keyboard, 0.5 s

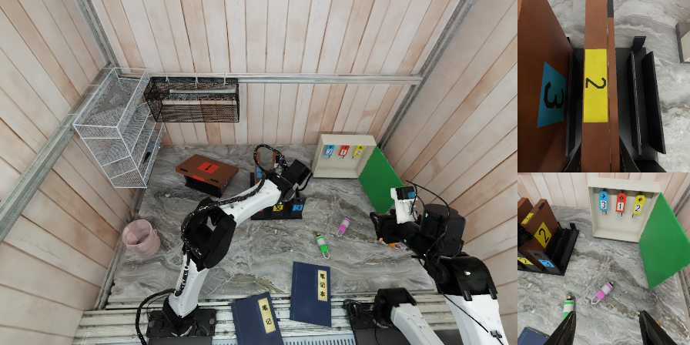R 367 612 337, -13 56 82, 99 0 16, 59. L 84 747 522, -2 78 62, 100 -1 3, 22. Camera 878, 1 78 62, 100 -1 0

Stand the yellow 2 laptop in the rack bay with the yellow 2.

L> z19
